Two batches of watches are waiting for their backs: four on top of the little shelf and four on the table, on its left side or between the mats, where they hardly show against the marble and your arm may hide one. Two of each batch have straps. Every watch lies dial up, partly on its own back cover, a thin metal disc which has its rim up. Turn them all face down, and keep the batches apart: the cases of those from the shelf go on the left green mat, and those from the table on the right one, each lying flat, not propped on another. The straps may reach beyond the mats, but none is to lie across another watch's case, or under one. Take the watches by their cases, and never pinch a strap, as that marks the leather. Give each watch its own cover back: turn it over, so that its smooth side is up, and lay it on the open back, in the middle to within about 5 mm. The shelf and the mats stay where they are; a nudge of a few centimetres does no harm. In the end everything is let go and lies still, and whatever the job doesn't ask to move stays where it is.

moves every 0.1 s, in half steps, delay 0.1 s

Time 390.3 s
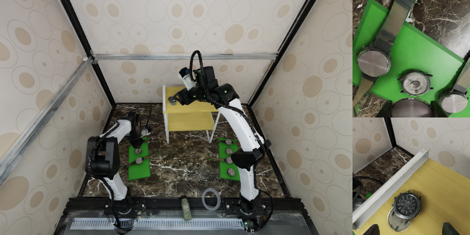C550 R503622387439553559571504570063 L440706361501600504568502427039

R490542501491498491500 L491516479489500505500
R490540501491498491500 L491516479489500505500
R492538501491498493500 L494514481490500503500
R498526498493500495500 L496510482492500503500
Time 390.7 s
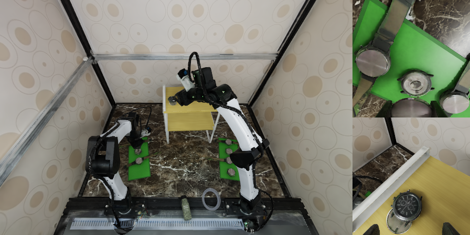C550 R501625388440556557571504571063 L439708360499600502568501427039

R503512496 L497504488
R505504493 L499500494
R503500494
R505494493
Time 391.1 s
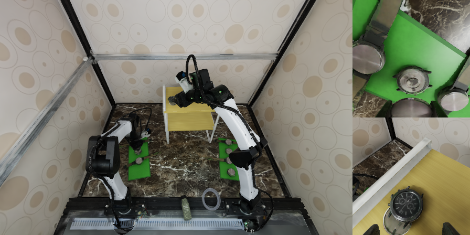C550 R501629388441558556571504570063 L439708358499600499568500427039

R505488493
R505486495
R505486495
R503482496
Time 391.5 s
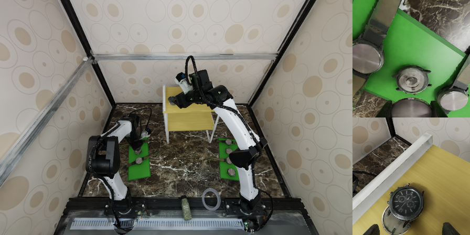C550 R501629388441559555571505570063 L439708358499600499568500427039

R503482496
R502488498
R502492500
R500494500
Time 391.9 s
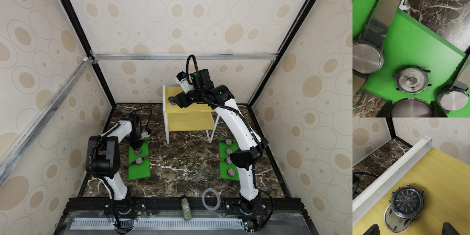C550 R502628387441558556571504570063 L439708358499600499568500427039

R500496500
R500496500
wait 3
R496498502 L500506502
R493502505 L502512504
R487508510 L502524504
R482518514 L502534504
R476526519 L502536504
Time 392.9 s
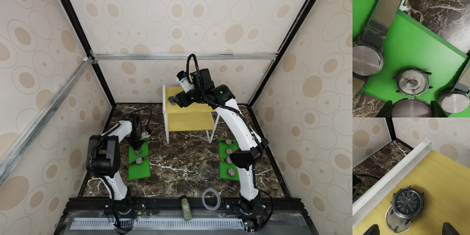C550 R502626387440557557571504571063 L439710358498600498568500427039

R471534524 L503536506
R467552530494502497500 L503528508
R464560535494502497500 L503524508
R466562536494502497500 L503516506
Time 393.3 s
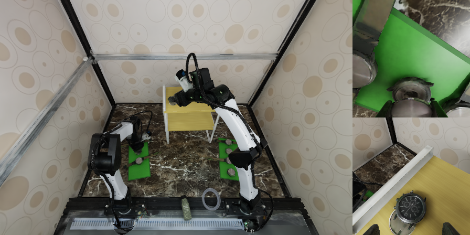C550 R500626388440555557571504571063 L439715358498600498568500427039

R468556534494502497500 L503510506
R472554532496502497500 L502506504
R471554530494502497500 L502506502
R473556528494502497500 L502506500
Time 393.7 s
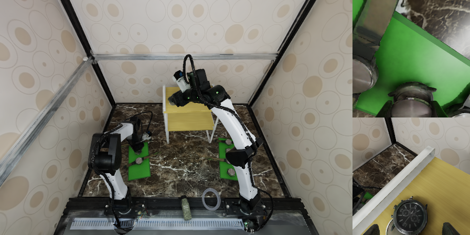C550 R498628390440556558571503570063 L439716359498600499568500427039

R475554527494502497500 L502506500
R473554528494500497500 L502504500
R473556529494500497500
R475554527494500497495
